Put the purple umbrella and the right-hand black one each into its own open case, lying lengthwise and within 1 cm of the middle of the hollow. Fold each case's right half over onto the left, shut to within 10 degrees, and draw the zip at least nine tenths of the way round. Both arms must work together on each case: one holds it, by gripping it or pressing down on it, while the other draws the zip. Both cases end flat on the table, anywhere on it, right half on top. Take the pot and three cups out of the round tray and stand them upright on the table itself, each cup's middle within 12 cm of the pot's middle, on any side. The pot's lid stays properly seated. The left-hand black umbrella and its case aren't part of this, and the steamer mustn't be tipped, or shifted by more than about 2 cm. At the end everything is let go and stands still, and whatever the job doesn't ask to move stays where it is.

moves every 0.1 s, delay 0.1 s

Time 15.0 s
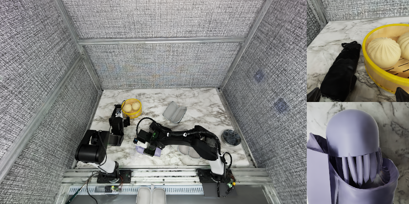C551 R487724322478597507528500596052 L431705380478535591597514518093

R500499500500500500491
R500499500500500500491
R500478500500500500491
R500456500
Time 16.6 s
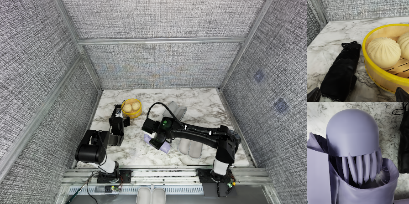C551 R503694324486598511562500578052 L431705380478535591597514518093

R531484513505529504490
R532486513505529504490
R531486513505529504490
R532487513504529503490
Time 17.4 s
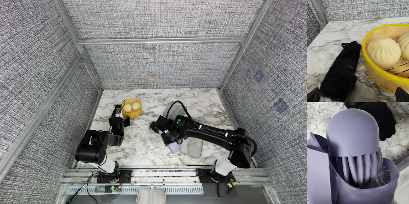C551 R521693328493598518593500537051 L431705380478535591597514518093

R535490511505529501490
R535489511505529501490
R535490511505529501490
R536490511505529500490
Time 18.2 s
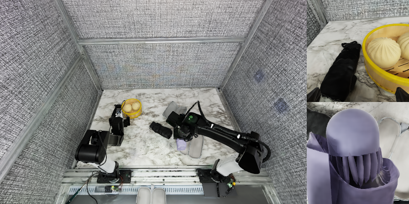C551 R540692332503598519599500486051 L431705380478535591597514518093

R530499508505521499490
R522504507505514499490
R514506506505508500490
R512509506505506500490
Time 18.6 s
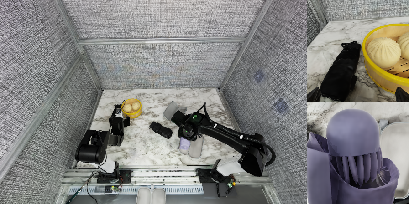C551 R547696333508598517596498471051 L431705380478535591597514518093

R510507508506505501490
R507504509507504501490
R505501509507504501490
R505500509507503501490
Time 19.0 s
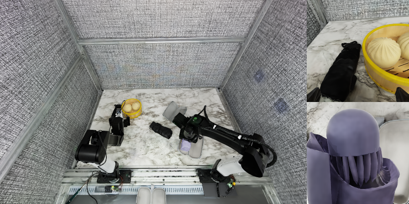C551 R549700333508598517595497469051 L431705380478535591597514518093

R506500509506503501490
R507501509506504501490
R506499509506503501490
R505497507506502501490
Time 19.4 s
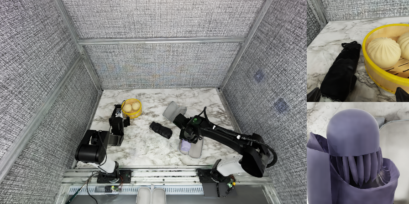C551 R550703333508598517594497467051 L431705380478535591597514518093

R504494507506502500490
R503492507506502500490
R503492507506502500490
R504492507506502500490
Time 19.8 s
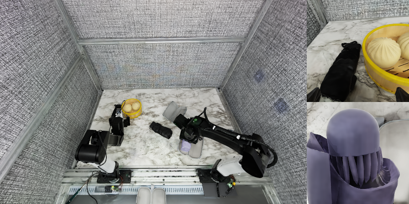C551 R550703333508598517594498467051 L431705380478535591597514518093

R504492507506502500490
R504493506505502500490
R503496504503502500490
R502498503
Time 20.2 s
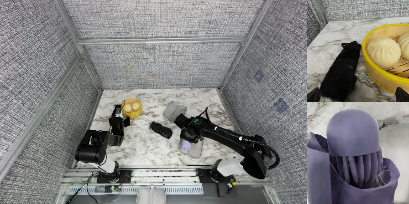C551 R551702334508597521594500466051 L431705380478535591597514518093

hold
hold
hold
hold
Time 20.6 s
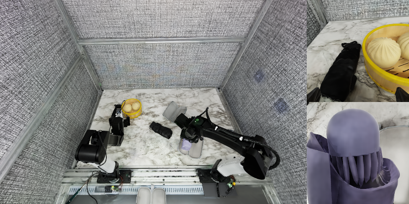C551 R551702335508597522594500465051 L431705380478535591597514518093

R498506500501500503490
R498512501503499506490
R498517501503499509490
R497519501503499511490
R492518502503498513490
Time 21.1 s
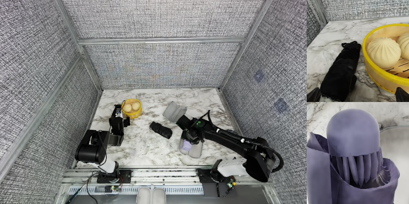C551 R553706335505597525593505463051 L431705380478535591597514518093

R488518502504497514490
R486517503504496513490
R486516504504496513490
R485516505503496511490
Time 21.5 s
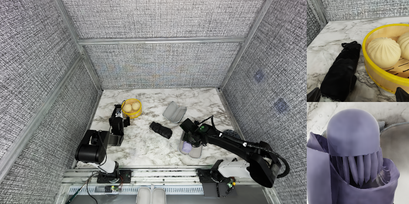C551 R553712335496596528592515463051 L431705380478535591597514518093

R485516504502496509490
R485511504501496507490
R486511504500496503490
R487512503498496499490
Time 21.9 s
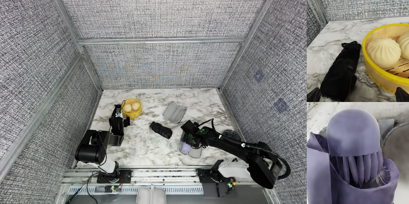C551 R552715336492595530591520463051 L431705380478535591597514518093

R488513501497496497490
R490509501498497498490
R488505503499497497490
R488503506499498496490
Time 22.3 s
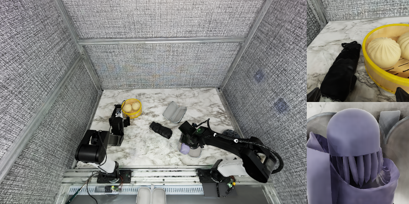C551 R552720335496597526592513464051 L431705380478535591597514518093

R487505506498498493490
R490504504498499494490
R493504501499499496490
R496502499
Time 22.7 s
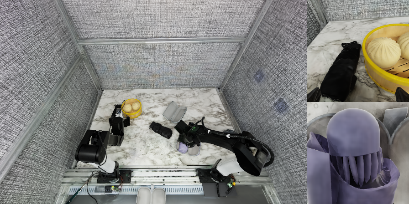C551 R549721337501597525593508464051 L431705380478535591597514518093

R497501498
R497501498
R497501498
R497501498
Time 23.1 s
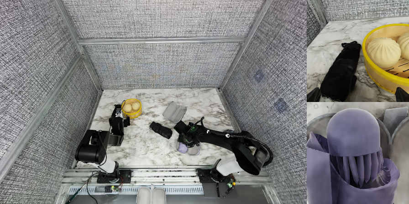C551 R549721337502597525593507464051 L431705380478535591597514518093

R498501499
hold
hold
hold
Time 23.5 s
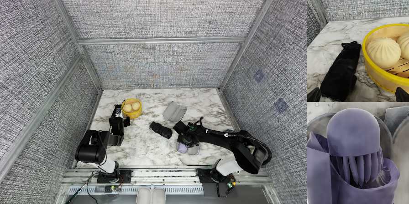C551 R548721337503597525593507464051 L431705380478535591597514518093

R499500499499499501515
R499501499499499501515
R500501499499499500510
R502503497
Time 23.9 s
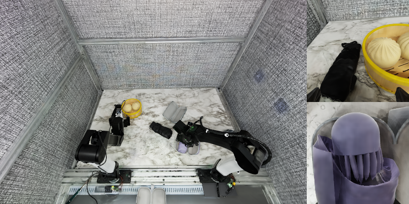C551 R547720338501596526593509465064 L431705380478535591597514518093

R503503496
R503503496
R503494496
R503484496
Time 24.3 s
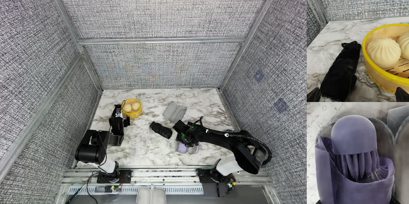C551 R547720338501596526593508465064 L431705380478535591597514518093

R503474496
R502466498
R501461499498500500491
R501459499496500499491
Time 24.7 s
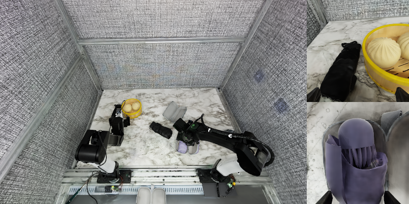C551 R547712337502597525593507465061 L431705380478535591597514518093

R504457496494500498482
R508457494492500497483
R518464489492500496482
R526471486493500496482
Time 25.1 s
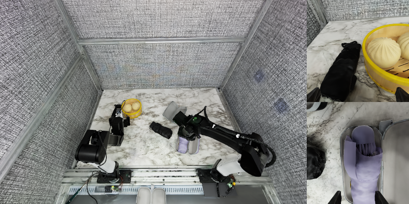C551 R547699338503598521594505465036 L431705380478535591597514518093

R527483484494500497482
R522487487497500498482
R515490492499500500486
R512493494499500500489
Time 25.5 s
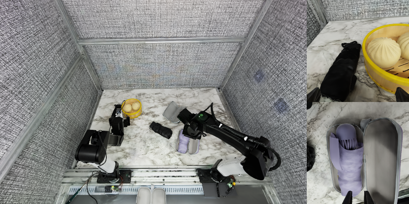C551 R554695334506598516594500465007 L431705380478535591597514518093

R511494495500500501493
R511495495
R511495495
R509498495
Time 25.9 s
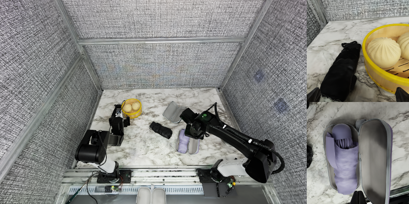C551 R556693334505598517594501465000 L431705380478535591597514518093

R506500496
R504501497
R503501498
R503500498
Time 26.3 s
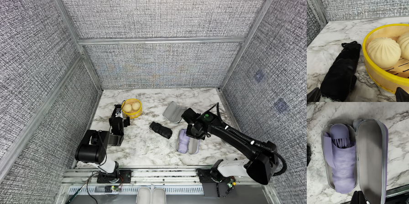C551 R557693333506598516594500466000 L431705380478535591597514518093

R503500498
R502499499
hold
hold
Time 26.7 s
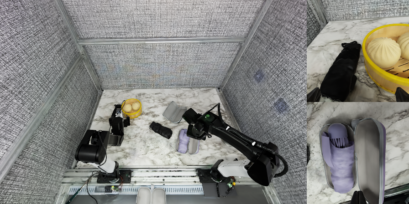C551 R558693333505599516594501465000 L431705380478535591597514518093

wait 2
R514500497498499500500
R529501494497497501500
R540500491496495501500
R540507489495493501500
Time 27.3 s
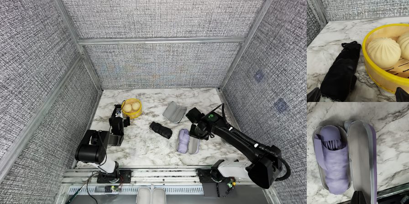C551 R566693332505599515593501463000 L431705380478535591597514518093

R535516489495490501500
R529521491495490501500
R511529497497490501500
R495534505501492502500
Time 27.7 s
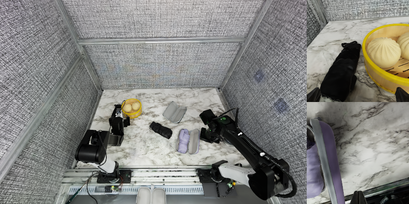C551 R579699327505600507594498466000 L431705380478535591597514518093

R487534509502493502500
R473521516504496502500
R461507523505498502500
R453499525505500502500
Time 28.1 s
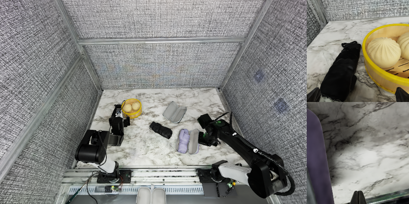C551 R573709327504600505597497475000 L431705380478535591597514518093

R451494527506503503500
R450493527506505503500
R459494523506505503500
R463497520505505503500
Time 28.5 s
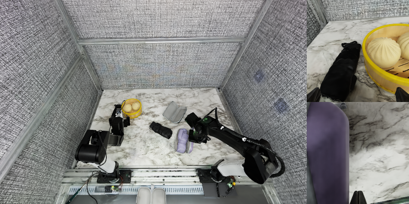C551 R559708332504600506597498476000 L431705380478535591597514518093

R466498518504505502500
R472498515504504502500
R474501514504503502500
R478503513504503502500
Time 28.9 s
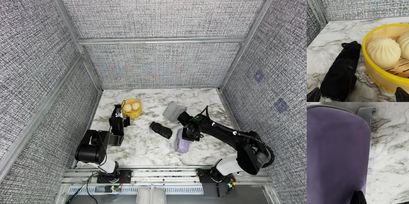C551 R552709335503600507596499474000 L431705380478535591597514518093

R478505513503502501500
R480504512503502501500
R483504512504502501500
R487504510504502502500
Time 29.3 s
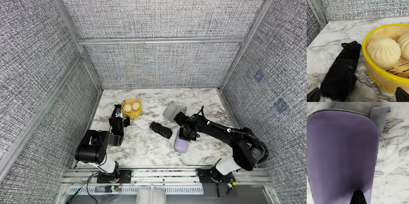C551 R549711336504600506596498473000 L431705380478535591597514518093

R488505510504501501500
R489507509503501501500
R490509507
R492508506
